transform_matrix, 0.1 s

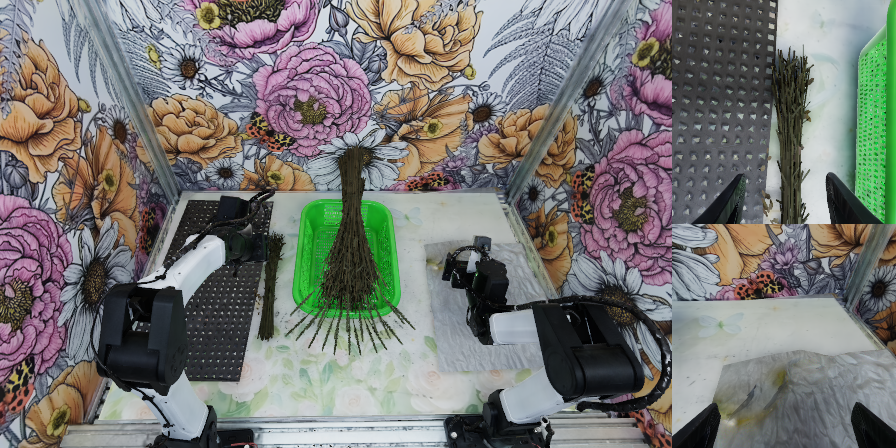R 386 -337 108, 93 -20 -31, -19 -98 6, 95. L 419 220 119, 49 -16 -85, -1 -98 18, 58. Camera -134 60 865, 65 -5 -76, -6 -100 2
right matrix: 0.315 -0.186 0.931 0.386 -0.002 -0.981 -0.195 -0.337 0.949 0.060 -0.310 0.108; gripper: 0.095
left matrix: 0.869 -0.015 0.494 0.419 0.077 -0.983 -0.165 0.220 0.489 0.181 -0.853 0.119; gripper: 0.058

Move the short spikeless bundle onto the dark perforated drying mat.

left matrix: 0.947 0.012 0.322 0.397 0.077 -0.978 -0.191 0.209 0.313 0.206 -0.927 0.103; gripper: 0.056
